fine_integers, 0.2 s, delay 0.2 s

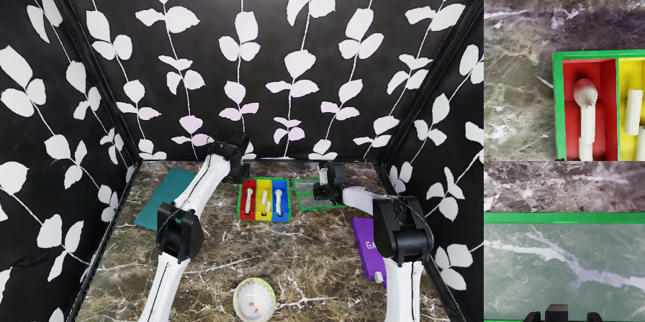R 562 -246 22, 64 7 -76, 10 -99 0, 30. L 519 86 138, 36 -13 -92, -9 -99 10, 5. Camera -60 57 836, 70 2 -72, 2 -100 -1
56218,-24584,2217,-29100,-1469,-10680,3044,51860,8564,13807,29700,-1037,5667,460

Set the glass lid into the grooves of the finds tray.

56225,-24520,2242,-29202,-1522,-10608,0,51870,8577,13824,29688,-1053,5663,448
